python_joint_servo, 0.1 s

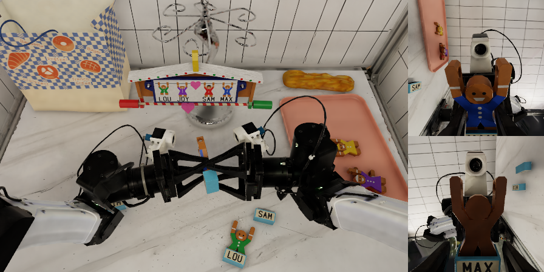R joints 24 89 37 39 -64 82, 265 -22 194, 4 99 -10, -7 -10 -99, 64. L joints -30 99 30 72 48 -96, 278 0 189, 21 -98 4, 5 6 100, 32. Camera 4 5 714, 56 -1 -83, -1 -100 1
right.servo_j([0.415, 1.548, 0.643, 0.678, -1.111, 1.435])
right.gripper.move(0.064)
left.servo_j([-0.517, 1.722, 0.527, 1.261, 0.835, -1.682])
left.gripper.move(0.032)

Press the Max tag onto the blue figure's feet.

right.servo_j([0.313, 1.494, 0.669, 0.563, -1.198, 1.389])
right.gripper.move(0.065)
left.servo_j([-0.519, 1.709, 0.522, 1.241, 0.823, -1.686])
left.gripper.move(0.000)
